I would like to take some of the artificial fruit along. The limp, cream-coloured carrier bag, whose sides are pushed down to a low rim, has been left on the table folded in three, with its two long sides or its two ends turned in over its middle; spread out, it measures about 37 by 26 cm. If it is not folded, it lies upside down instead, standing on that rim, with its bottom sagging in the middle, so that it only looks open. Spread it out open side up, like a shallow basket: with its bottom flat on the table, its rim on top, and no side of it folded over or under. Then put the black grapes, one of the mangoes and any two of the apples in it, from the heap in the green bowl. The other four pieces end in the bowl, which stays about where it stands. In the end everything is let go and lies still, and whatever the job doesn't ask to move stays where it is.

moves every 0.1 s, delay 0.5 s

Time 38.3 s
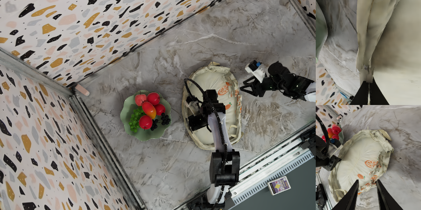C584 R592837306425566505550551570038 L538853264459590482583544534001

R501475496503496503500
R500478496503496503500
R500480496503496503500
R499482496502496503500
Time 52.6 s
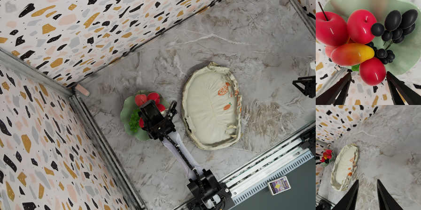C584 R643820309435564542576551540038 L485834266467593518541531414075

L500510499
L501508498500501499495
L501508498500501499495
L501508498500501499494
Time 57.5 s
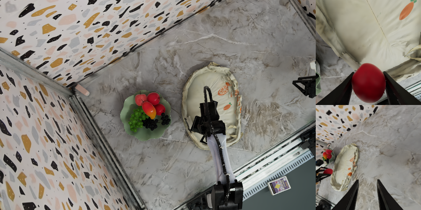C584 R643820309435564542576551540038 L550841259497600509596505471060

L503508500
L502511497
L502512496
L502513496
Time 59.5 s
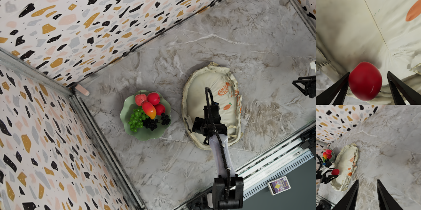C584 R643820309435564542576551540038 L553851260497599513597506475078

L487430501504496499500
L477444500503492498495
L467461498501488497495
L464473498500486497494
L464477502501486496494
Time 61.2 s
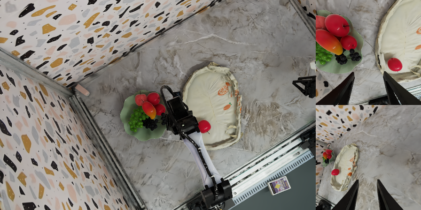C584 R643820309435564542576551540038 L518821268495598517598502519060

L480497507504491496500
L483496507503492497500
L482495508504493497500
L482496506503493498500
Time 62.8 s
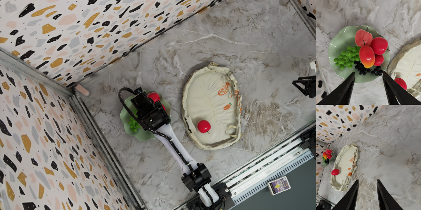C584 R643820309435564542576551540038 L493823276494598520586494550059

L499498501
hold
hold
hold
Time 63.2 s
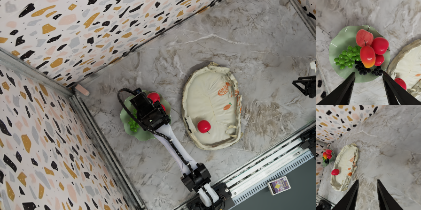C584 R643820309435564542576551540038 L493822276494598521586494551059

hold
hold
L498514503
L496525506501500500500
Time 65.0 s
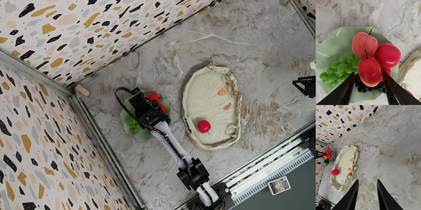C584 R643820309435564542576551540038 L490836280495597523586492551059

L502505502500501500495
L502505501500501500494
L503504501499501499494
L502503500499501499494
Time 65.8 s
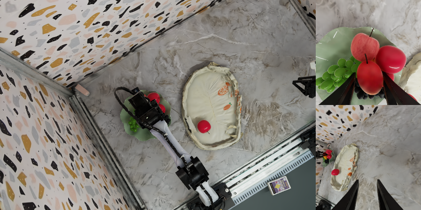C584 R643820309435564542576551540038 L490838280495597524586492551052

L500501499499500500495
L500501499499500500507
hold
hold
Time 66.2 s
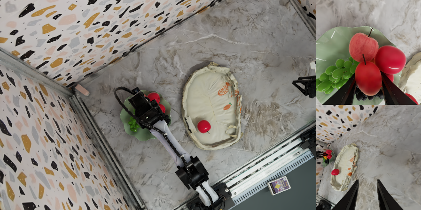C584 R643820309435564542576551540038 L490839280495597524586491551048

hold
L501485499
L501469498498500500500
L509456498497501501500
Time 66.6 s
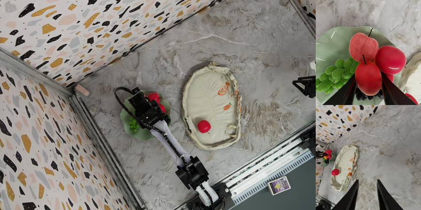C584 R643820309435564542576551540038 L490839280495597524586491551047

L517447499497502501500
L533461498495504500500
L544477498494506499500
L549491496492506499500
L536490495495503500500
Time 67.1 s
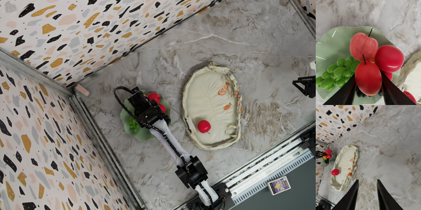C584 R643820309435564542576551540038 L490834281496597522586492551047

L532483497497502502500
L533479499498503503500
L538479499498504503500
L530478498500502503500
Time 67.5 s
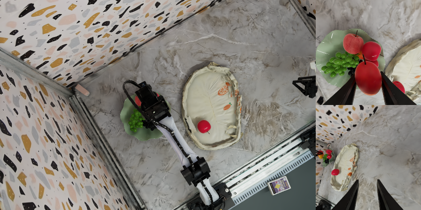C584 R643820309435564542576551540038 L502829282499599515589494545047

L533481498500502502500
L534483498500502502500
L537485499499502502500
L527484499
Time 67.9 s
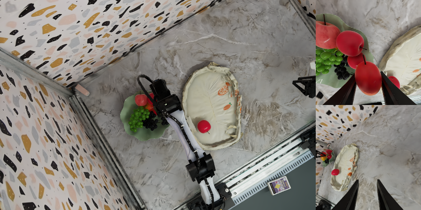C584 R643820309435564542576551540038 L513830283500600507592497539047

L531486500501502502500
L532490499500502502500
L537492499499502502500
L526488500
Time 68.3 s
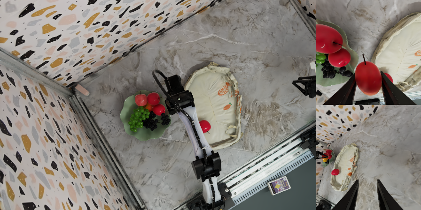C584 R643820309435564542576551540038 L525831284500600503594499534047

L527496501500501502500
L526506500499500501500
L526512500499500501500
L520520502
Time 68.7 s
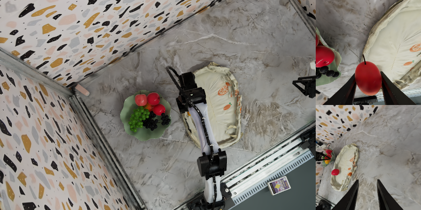C584 R643820309435564542576551540038 L536833284500600499596501529047

L515523504
L509523505503498502500
L506518508504498502500
L503513509505498502500
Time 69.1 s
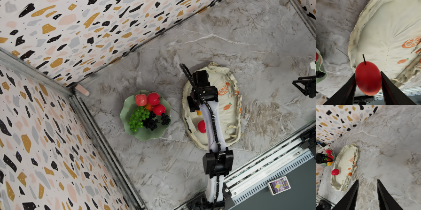C584 R643820309435564542576551540038 L546836284500600495597502525047

L501507508505498501500
L500506506504498501500
L500504506503498501500
L500505505503498501500
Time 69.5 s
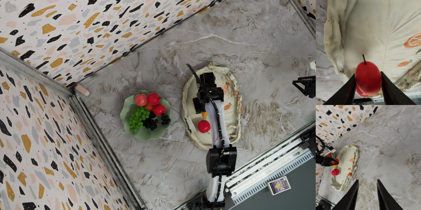C584 R643820309435564542576551540038 L552845283499600493597502524047

L500505503
L500506502
L500505503
L500503504
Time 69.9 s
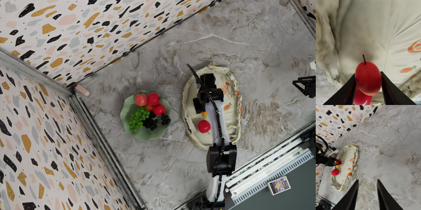C584 R643820309435564542576551540038 L552849284499600495597502525047

L500501503
L500498503
L500497502501499501520
L500497502501499501520
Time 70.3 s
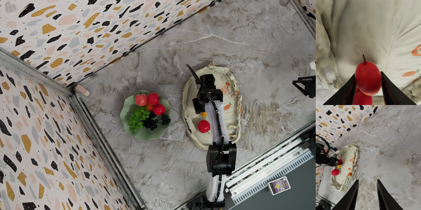C584 R643820309435564542576551540038 L552852284499600495597502526047

L500497502501499501513
L500496502
L499496502
L499497502
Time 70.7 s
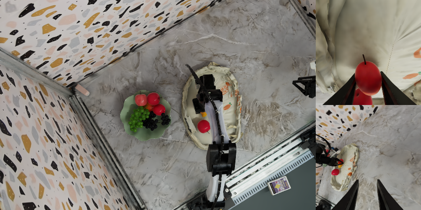C584 R643820309435564542576551540038 L552853285499600496597502526054

L499497502
L499497502
L499497502
L500497502
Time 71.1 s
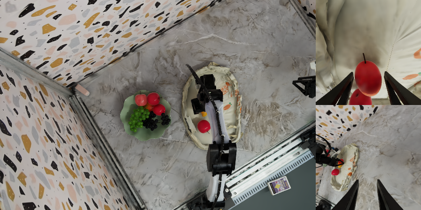C584 R643820309435564542576551540038 L552853285499600496596503527065

L500497502
L500497501
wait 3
L500475500
L500452500
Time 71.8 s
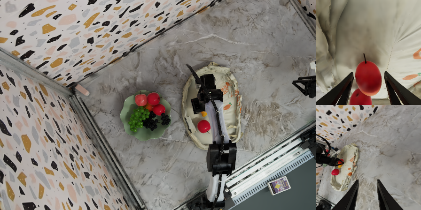C584 R643820309435564542576551540038 L552852285498600496596503527065

L493439496503503501500
L486438486503505502500
L477454473503509504495
L467465471505511506495
L462476472507512507494
L460483476508514508494
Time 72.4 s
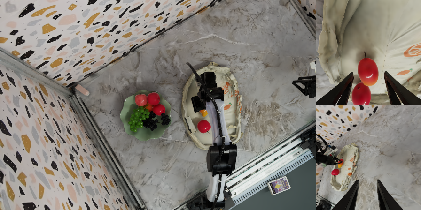C584 R643820309435564542576551540038 L552842289498600500596502527065

L461486482511516508494
L463487486512516508494
L462489486513517509494
L460491487514518509495
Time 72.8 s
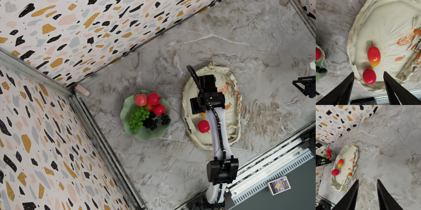C584 R643820309435564542576551540038 L544829280494600505598505520061

L464494489513517509500
L463498490514517509500
L464501491515519509500
L466503492515518508500
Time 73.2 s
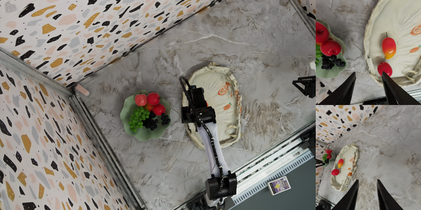C584 R643820309435564542576551540038 L533826272489598514599510509054

L465503493516519508500
L467502496517519508500
L470503496516519508500
L479499502513516507500
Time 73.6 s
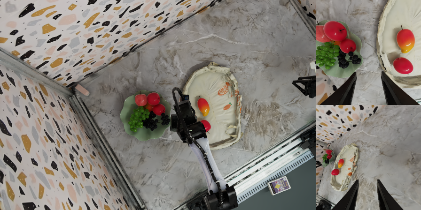C584 R643820309435564542576551540038 L520827264484595525599517499052

L484497505513515507500
L487497505512514506500
L486499501511512505500
L487498500510510505500
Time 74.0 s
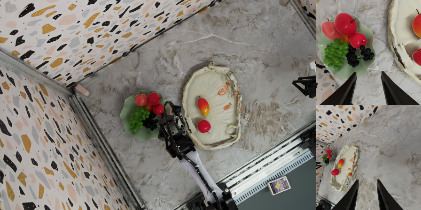C584 R643820309435564542576551540038 L508831257483592536597523490052

L490497502509510504500
L494497503509509503500
L494496502508508503500
L495498501508507503500
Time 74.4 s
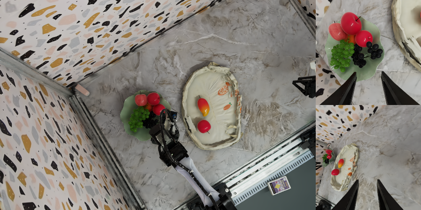C584 R643820309435564542576551540038 L502833255482588544594528482052

L495498501507507503500
L496498502507507502500
L498496503507506502500
L500497504506505501500
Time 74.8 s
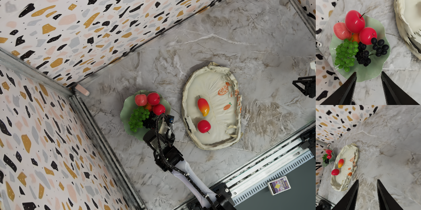C584 R643820309435564542576551540038 L498833254483586549593531479052

L502498504505504501500
L502498504504503501500
L502498503504503501500
L502498503504503500500
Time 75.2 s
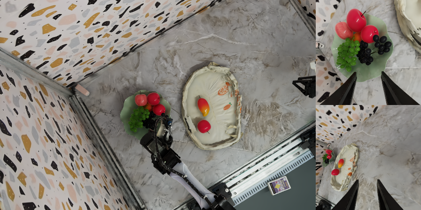C584 R643820309435564542576551540038 L496833253483584552591533477052

L502498503504502500500
L500496503503501501500
L500497502
L500498501
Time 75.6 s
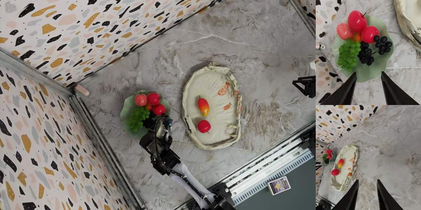C584 R643820309435564542576551540038 L496834253483583553591534476052

hold
hold
hold
L499511506
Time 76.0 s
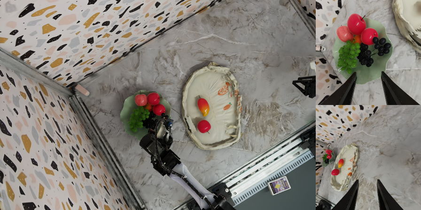C584 R643820309435564542576551540038 L496833254484582555591535476052

L498518511
L497524515
L496527515
L496524513498499498500
L495519510498498499500
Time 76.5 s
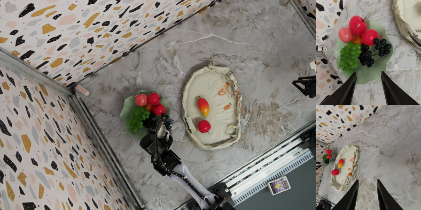C584 R643820309435564542576551540038 L496833254483581556590536476052

L495516509498498499500
L496514509
L496514508
L495513508498497500500
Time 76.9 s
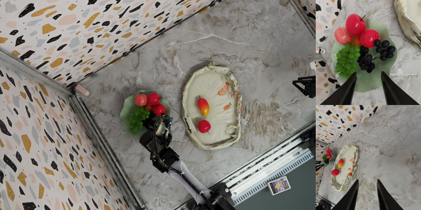C584 R643820309435564542576551540038 L496839258484581557590535474052

L495513508498497500500
L495512507498497500500
L495512505498498500500
L495511503498498500500
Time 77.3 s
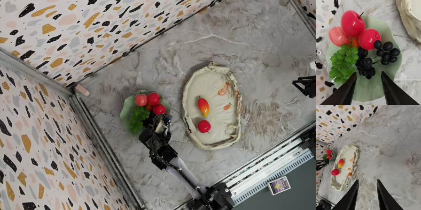C584 R643820309435564542576551540038 L495842260485581556590535474052

L495511503497498500495
L495511502497498500495
L495511502497498500492
L495509501498497500492
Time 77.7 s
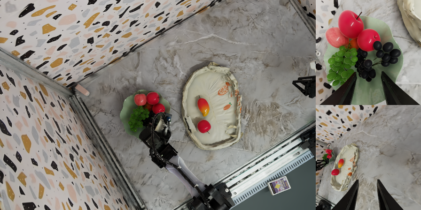C584 R643820309435564542576551540038 L495843261485581557590535475052

L496508500498498500492
L497506498497498500492
L498506497497498500492
L498505496497498500492
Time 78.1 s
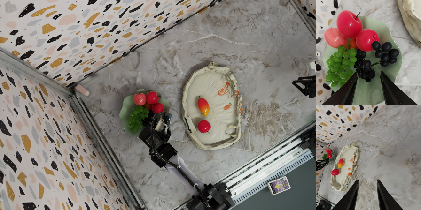C584 R643820309435564542576551540038 L495843262486581557590535474047

L498505496497498500492
L499505496497499500492
L499504496498499500495
L499504496498499500506
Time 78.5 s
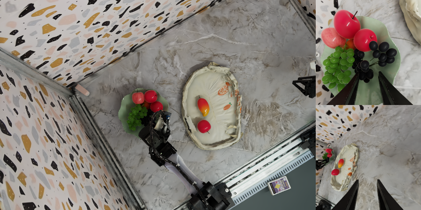C584 R643820309435564542576551540038 L495844263485580558590535475040

L500504497
L501504497
L501504497
L500504497
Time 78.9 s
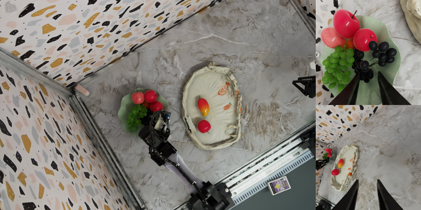C584 R643820309435564542576551540038 L495844263485581557590535475038

L500504497
L500504497
L500504497
L501504497
L504498492
L507493487
L510487482
L513482477
L516477475
L517475476500501498506
L516468481
L500500500500500500500
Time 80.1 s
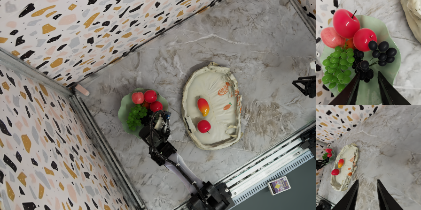C584 R643820309435564542576551540038 L495844262484581556590535475038

L500500500500500500506
L499501502
L502490501503501501500
L503487503504502501506
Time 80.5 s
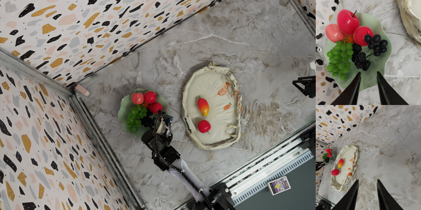C584 R643820309435564542576551540038 L497838256482582554591535477033

L504487503504502500500
L504487503504502500500
L504487503504502500506
L504487504504502500500
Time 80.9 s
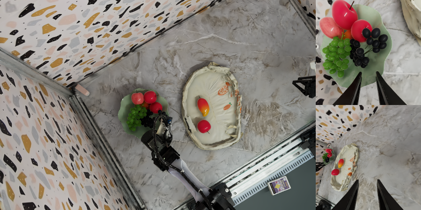C584 R643820309435564542576551540038 L496841255481584550591534477030

L504489503504502500500
L504492503503502500506
L503497501
L502500500
